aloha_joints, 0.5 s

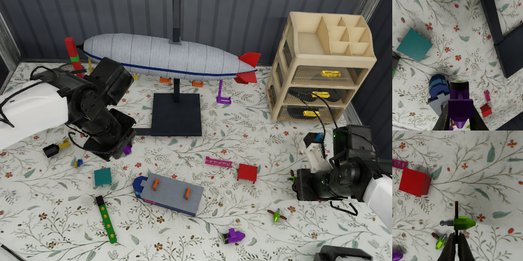R joints -8 53 31 -45 -14 -6, 206 -286 73, 40 21 -89, 7 -98 -20, 3. L joints -32 87 70 -55 3 -89, 278 123 133, 22 -20 -95, 80 -52 30, 21. Camera -122 2 696, 63 -6 -78, -4 -100 5
[-0.558, 1.521, 1.219, -0.966, 0.049, -1.556, 0.24, -0.138, 0.926, 0.538, -0.779, -0.253, -0.099, 0.03]

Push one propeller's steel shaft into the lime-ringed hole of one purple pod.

[-0.445, 1.438, 1.202, -0.872, 0.404, -1.476, 0.12, 0.126, 0.890, 0.470, -0.530, -0.378, 0.241, 0.00]
